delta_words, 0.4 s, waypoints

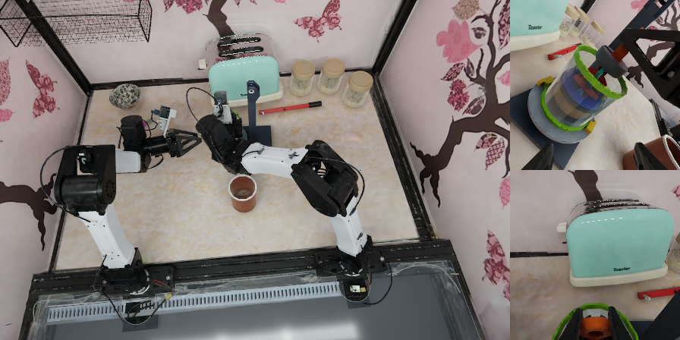R -99 725 570, -3 26 97, 100 0 3, 23. L -200 798 521, 93 16 33, 36 -64 -68, 65. Camera 915, -1 89 45, 100 1 0

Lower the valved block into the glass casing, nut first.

R left 1 down 1 tipaway 0 close 23 L away 1 tipaway 0 open 1
